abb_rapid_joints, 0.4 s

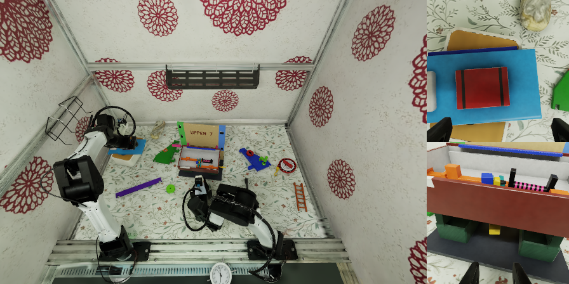R joints 66 124 39 66 62 11, 296 -3 63, 99 6 -12, 7 -100 6, 29. L joints 14 113 94 -43 10 15, 478 394 137, 50 -6 -87, -8 -100 2, 93. Camera -130 -64 879, 64 0 -77, -1 -100 0
T_ROB_R: MoveAbsJ [65.8,124.2,39.0,66.5,61.7,11.5], vmax, fine, tool0;
T_ROB_R: g_MoveTo 29.1;
T_ROB_L: MoveAbsJ [14.0,112.9,93.9,-43.5,10.3,15.0], vmax, fine, tool0;
T_ROB_L: g_MoveTo 93.0;

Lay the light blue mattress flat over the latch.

T_ROB_R: g_MoveTo 29.9;
T_ROB_L: MoveAbsJ [15.0,114.9,95.4,-42.2,8.0,12.9], vmax, fine, tool0;
